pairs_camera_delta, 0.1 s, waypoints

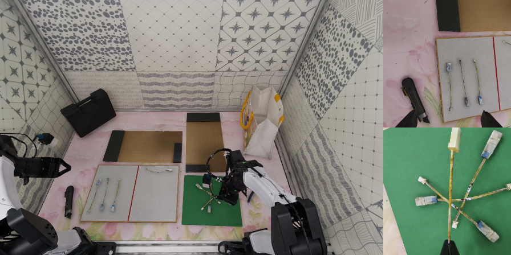R 122 290 834, -34 63 70, 30 -63 72, 1. L -480 150 739, 25 22 94, 97 -5 -24, 63. Camera 896, 0 -63 -77

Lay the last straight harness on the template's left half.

R: position x=+0 y=-14 z=-18 rotation rx=+8.0 ry=-1.3 rz=+1.1 grip=-1 | L: position x=+0 y=+0 z=+0 rotation rx=+0.1 ry=-0.2 rz=+0.0 grip=-1
